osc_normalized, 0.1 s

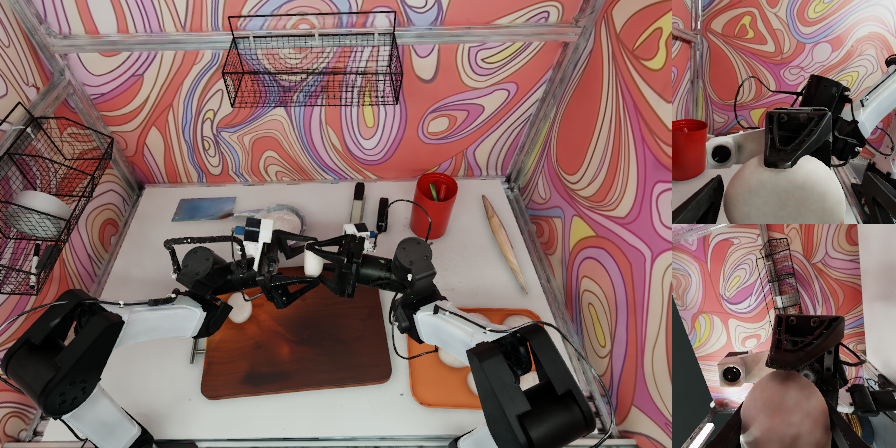R 296 -18 266, 17 98 9, -20 12 -97, 53. L 290 -17 266, 13 -97 19, -98 -9 19, 98. Camera -100 -99 854, 63 5 -78, 4 -100 -4

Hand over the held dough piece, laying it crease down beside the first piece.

[0.000, 0.000, 0.000, 0.000, 0.000, 0.000, 0.76, 0.002, 0.002, -0.001, 0.002, -0.006, 0.000, -0.92]
